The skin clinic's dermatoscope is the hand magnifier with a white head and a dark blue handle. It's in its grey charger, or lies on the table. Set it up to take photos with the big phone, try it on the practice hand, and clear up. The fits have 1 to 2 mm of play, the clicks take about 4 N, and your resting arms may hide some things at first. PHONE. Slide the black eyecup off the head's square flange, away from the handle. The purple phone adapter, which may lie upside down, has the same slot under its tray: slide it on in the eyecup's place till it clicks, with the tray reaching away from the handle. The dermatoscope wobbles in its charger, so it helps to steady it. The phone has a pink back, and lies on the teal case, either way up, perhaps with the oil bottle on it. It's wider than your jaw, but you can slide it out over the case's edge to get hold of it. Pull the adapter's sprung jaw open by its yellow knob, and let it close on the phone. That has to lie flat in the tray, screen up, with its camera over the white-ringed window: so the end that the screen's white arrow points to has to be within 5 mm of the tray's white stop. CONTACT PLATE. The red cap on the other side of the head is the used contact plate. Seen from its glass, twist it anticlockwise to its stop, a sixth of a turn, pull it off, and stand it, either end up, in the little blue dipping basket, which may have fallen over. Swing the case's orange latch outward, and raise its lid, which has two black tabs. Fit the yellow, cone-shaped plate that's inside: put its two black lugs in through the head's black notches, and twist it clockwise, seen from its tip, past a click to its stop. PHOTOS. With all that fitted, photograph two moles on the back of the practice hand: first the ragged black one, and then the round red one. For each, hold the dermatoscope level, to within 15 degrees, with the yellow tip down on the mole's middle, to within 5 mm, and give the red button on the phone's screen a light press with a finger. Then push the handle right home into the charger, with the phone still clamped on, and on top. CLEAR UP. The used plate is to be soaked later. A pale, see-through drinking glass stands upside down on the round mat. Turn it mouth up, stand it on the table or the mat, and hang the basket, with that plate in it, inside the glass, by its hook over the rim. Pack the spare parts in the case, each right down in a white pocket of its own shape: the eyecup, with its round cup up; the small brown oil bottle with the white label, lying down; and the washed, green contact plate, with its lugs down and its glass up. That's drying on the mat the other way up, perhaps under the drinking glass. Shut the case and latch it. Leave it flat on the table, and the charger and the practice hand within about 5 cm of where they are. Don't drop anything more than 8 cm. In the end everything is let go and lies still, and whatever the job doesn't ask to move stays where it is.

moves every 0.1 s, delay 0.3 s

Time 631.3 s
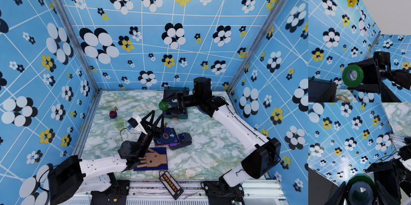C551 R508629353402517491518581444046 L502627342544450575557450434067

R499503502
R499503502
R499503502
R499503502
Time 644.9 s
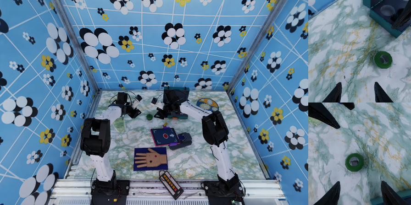C551 R499704392434573519528501596064 L468698397548574548570501429050

R503495506 L463490502496508499492
R503495505 L464495500494509499494
R503495505 L468497497494509498500
R502496504 L468498496494509498500
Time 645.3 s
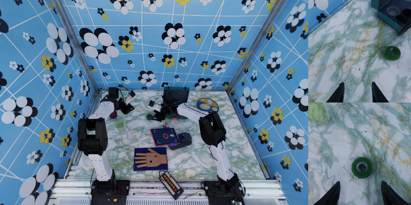C551 R495706390434573517526501596064 L457691400548574548568503427040

R501496503 L469498496494509498500
R501496503 L471499496495509497500
R501496502 L482500493495508497500
R501496502 L488501491495507496500
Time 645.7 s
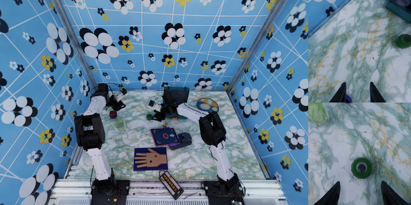C551 R495706390434573517527501596064 L443690404548576544565503424036

R501496502 L492501492495507496500
R500496501 L492500495496506495500
R499496501 L491500495496504495500
R499497501 L493500493496503495500
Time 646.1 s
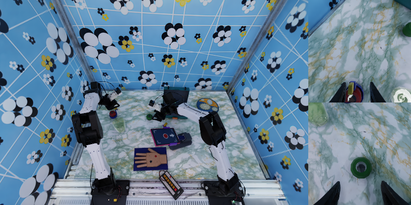C551 R496706391434573518527501596064 L433691405548578540561503421036

R499496501 L497499494496503495500
R499497500 L499498494497503495500
R499497500 L499498495497503495500
R499497500 L498499494497503495500
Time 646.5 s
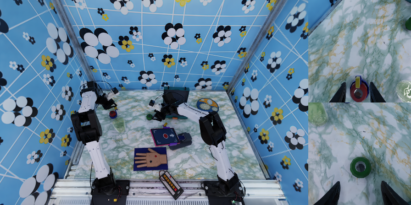C551 R496706391434573518527501596064 L428692406548579538559502419036

R499497500 L498499495497502494500
R499497500 L501499494497502494500
L504498494497502494500
L506497494497502494500
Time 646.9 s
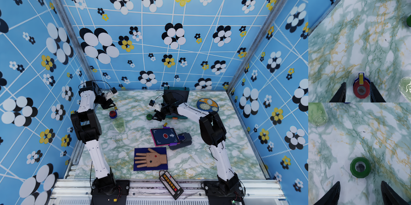C551 R496705391434573518527501596064 L426692406548580537557503418036

L507497494498501494500
L507497494498501494500
L507498494497501494500
L506498494497501495500
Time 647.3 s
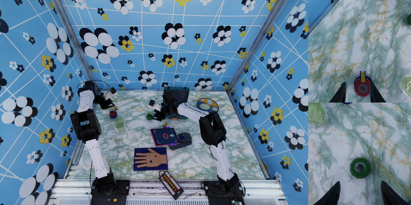C551 R496705391434573518527501596064 L425692406549580536557502418036

L504498496498500496500
L502499498
hold
hold
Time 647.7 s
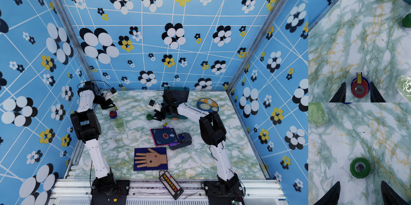C551 R496705391434573518527501596064 L426692405552578534556499417036

hold
hold
R493506502 L501512502498498503500
R488512503 L502520503496496506500
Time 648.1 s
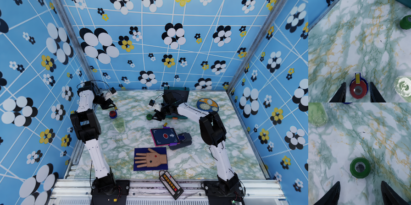C551 R496705391434573518527501596064 L426691405553577534556497417036

R486516505501501500500 L502525504496495507500
R485526503 L501527504496496507500
R485535500498500498500 L501523505498497507500
R486535499497500498500 L499520506499497506500
R488530500498500498500 L498519504499497506500
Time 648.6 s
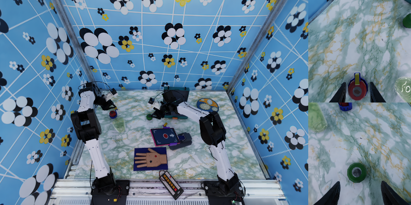C551 R494702394432570521528498596064 L427695405552579533558496419036

R490525501 L498518504499498505500
R490523501 L499518504499499505500
R490524500 L500518504499499504500
R490526499498500498500 L501519503499499504500
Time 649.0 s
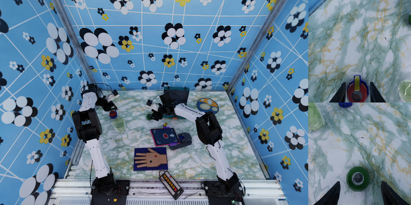C551 R491707394432571520528499596064 L427699405550580533560496420036

R492526498498500497500 L501518502498499504500
R494524498498501497500 L500515502499499504500
R496522497498501497500 L500512502499499504500
R497521497498500498500 L499510501499499504500
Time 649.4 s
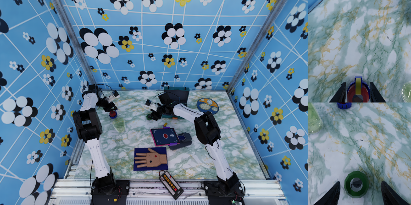C551 R489708395432570521528499596064 L427701406549580533560497420036

R497521497498500498500 L499509501499499504500
R497521497498500498500 L499509501499499504500
R497519496498500498500 L500508501499499504500
R498514497498500498460 L499505501499500503464
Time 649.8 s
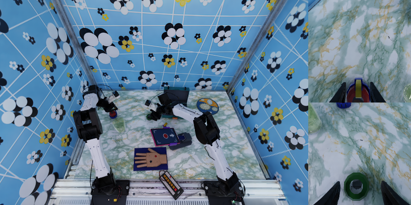C551 R488709395432570521528499596064 L428702406549581533560497420036

R500506498499500499460 L499503501500500502464
R501501500500500500460 L498501500500500500485
R501501500500500500460 L498501500500500500493
R501501500500500500460 L499501500500500500493
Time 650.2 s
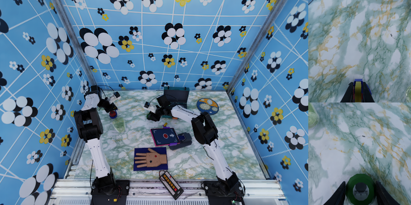C551 R487714394433572520528500596046 L428704406546582533560498420011

R501501500500500500460 L499501500500500500493
hold
hold
hold
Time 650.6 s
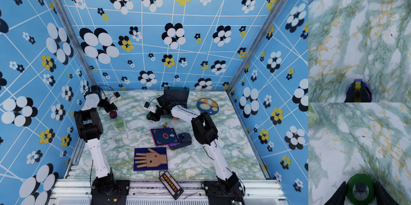C551 R487714394433572520528500596045 L428704407546582533560498420008

R501502499
R501501499
R502501499
R502501499
R502501499
R502501499
R502501499
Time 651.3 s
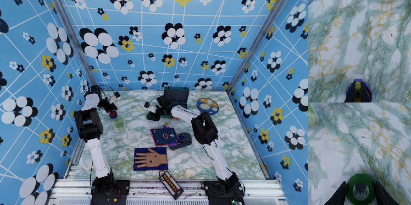C551 R487714394433571520528499596045 L428704407546582533560498420008

R502501499
R502501499
R502501499
R502493499 L500493500
R502486498 L500486500
R501478498 L500478500
R501470498 L500471500
R508465502499505500490 L504457496500499500493
R514460507501511501490 L507448492500497500493
R518455512503516502490 L509442488500496500493
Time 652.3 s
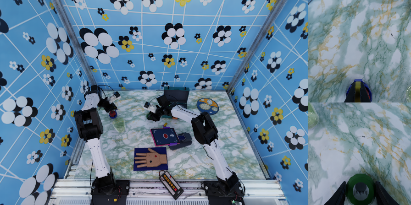C551 R487714394433572519528500596045 L427704407546583532560497420008

R522452515504518503490 L512434485500495500493
R524451520506520504490 L514423485503495500493
R516458519506515504490 L512430488504496500493
R515459520507516504490 L512432485504495500493
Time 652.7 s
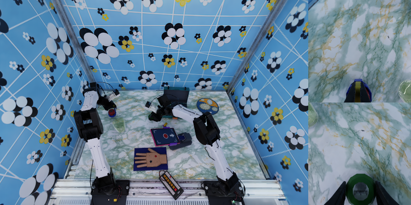C551 R491711392438576520535504593045 L428698406545584530562495422008

R517460519507517504490 L514437479503493500493
R524459518507519504490 L518436473502491500493
R528455520509520505490 L520433470503490501493
R531454523510521505490 L523449461503487500493
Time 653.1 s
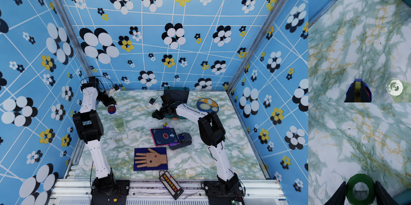C551 R498708395443577529549504587045 L430686404543584532565496425008

R533457523510522505490 L524470455502484499493
R531460522509521505490 L522485456502483499493
R532465521509520505490 L517490467507483499493
R533467521509520505490 L513494475511483499493
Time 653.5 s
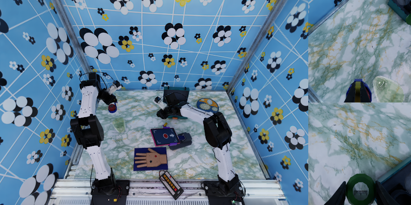C551 R507705396450578538564503577045 L436674396539585536572496431008

R534469521510521505490 L511498476511483499493
R537470523510523504490 L506490489512487500493
R541471526511526504490 L502480503512491500493
R534470526511522503490 L499475511512495500493
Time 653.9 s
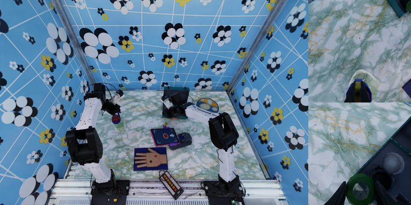C551 R518704398458579546576503564045 L443680380534586537581492442008

R539471531512525503490 L499477508510497500493
R544473536512528501490 L500479504508498500493
R549474539513532501490 L500480502507499500493
R550476539512534500490 L501482501506499500493
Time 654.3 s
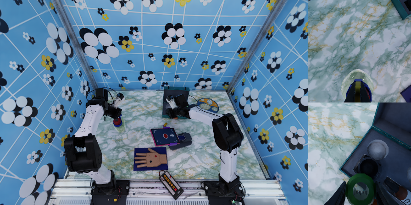C551 R526705398466579551586504551045 L444681379531585543586495449008

R543478535510533501490 L501487500504500500493
R533479531509530501490 L501493501
R523480527508523502490 L501498501
R517487525507519501490
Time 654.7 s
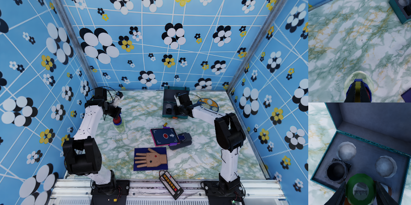C551 R540705406484578561597500526045 L444677379530583548586497450008

R516493521505516501490
R515496521505514500490
R513493518505511500490
R509491517506508500490
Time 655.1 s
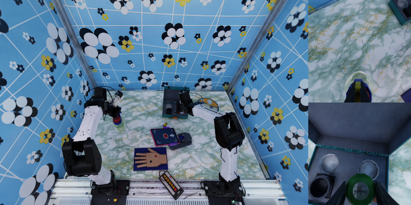C551 R546703411496576565600500506045 L444676379530582549586498450008

R506490516506506501490
R503491516507505501490
R503493517507504501490
R502493518507504501490
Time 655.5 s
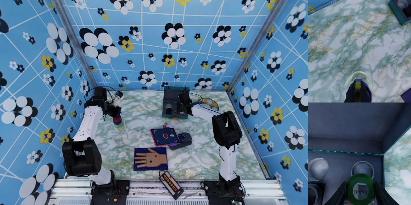C551 R549707412502576565600499499045 L444676379530582548586498450008

R502492517507504501490
R502492515506504501490
R503492514506503500490
R503492513505503500490
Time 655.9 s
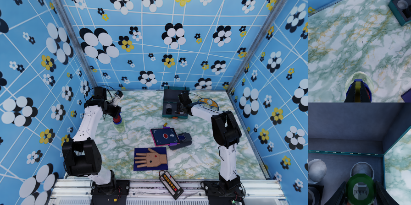C551 R549708413502576565600499498045 L444676379530582549586498450008

R503492513505503500490
R503492513505503500490
R502492512505503500490
R502492509504502500490
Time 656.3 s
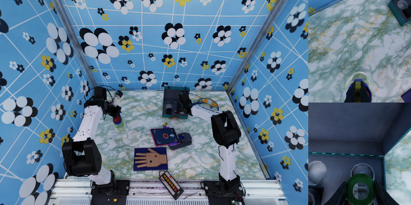C551 R549708414502575566600500497045 L444675379530582549586498450008

R500492506503501501490
R499492504
R499493503
R499495501
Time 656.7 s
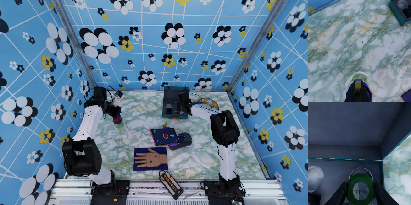C551 R550708416504574567600499495045 L444676379530582549586498450008

R499496500
R499497500
R499497500
R499497500
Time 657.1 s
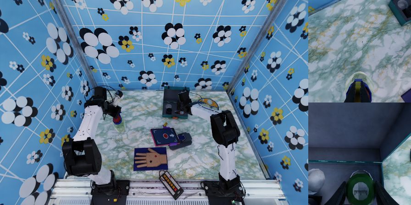C551 R550707417504573568600500495045 L444676379530582549586498450008

R499497500
R499497500
R499498500
R499498500
R499498500
R499498500
R499498500
R499498500
R500499501501501500490 L501504501501500500493
R500500502 L503507502502500499493
R500501503501502500490 L502507502
R501503504501503500490 L501507501
R501503503 L501514500
R502506502 L501521500
R502509500 L501528500
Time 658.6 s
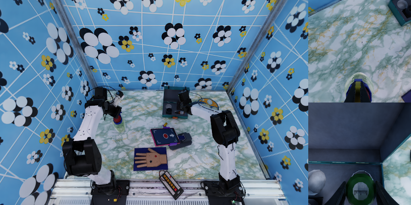C551 R550706417504572569600501494045 L444676380531582549586498449008

R502509500 L500526501
R502509500 L500518503
R502510500 L500516504
R501511500 L501516504
